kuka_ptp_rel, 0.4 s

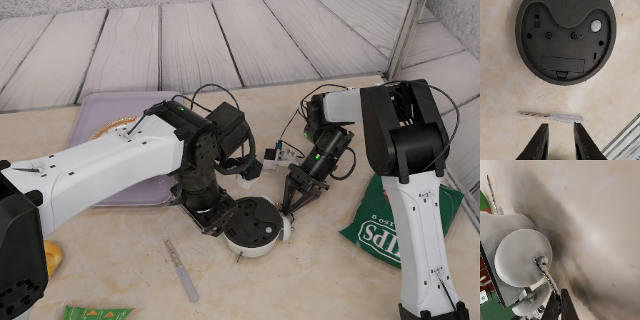R joints 4 138 97 -80 -40 -40, 327 -173 20, -44 61 -66, 34 -56 -75, 5. L joints -50 115 98 -68 4 10, 254 -10 118, 1 -11 -99, -86 -50 5, 25. Camera -123 0 718, 65 -10 -75, -16 -99 0

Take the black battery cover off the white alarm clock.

R: GRIP(1.1)
L: PTP_REL {A1 -1.72, A2 6.47, A3 8.14, A4 -2.48, A5 -0.17, A6 -1.31}
L: GRIP(20.5)
